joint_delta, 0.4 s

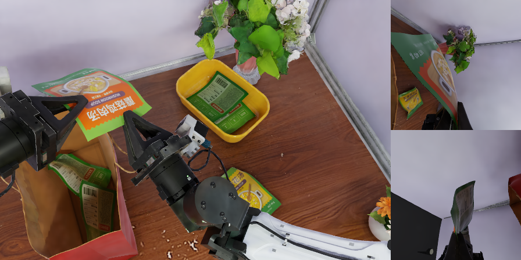R joints 46 102 65 56 25 111, 413 21 347, 91 33 26, 4 54 -84, 2. L joints -14 96 104 -32 39 -63, 433 86 388, 52 -79 -33, 2 -38 93, 6. Camera 154 -3 774, 44 -14 -89, -31 -95 -1

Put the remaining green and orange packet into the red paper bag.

R498496498503494503524 L497503507507492497494
